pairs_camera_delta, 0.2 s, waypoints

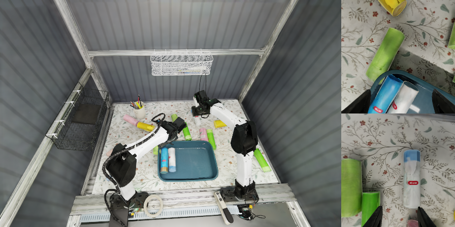R 183 -10 995, -12 15 98, 98 -15 14, 47. L -37 159 856, -19 29 94, 86 -41 30, 75. Camera 908, 0 -63 -77

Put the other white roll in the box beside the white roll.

R: position x=+15 y=+3 z=+47 rotation rx=-3.1 ry=+0.8 rz=-1.9 grip=+23 | L: position x=-47 y=-37 z=+45 rotation rx=+0.7 ry=-9.8 rz=-9.9 grip=+1
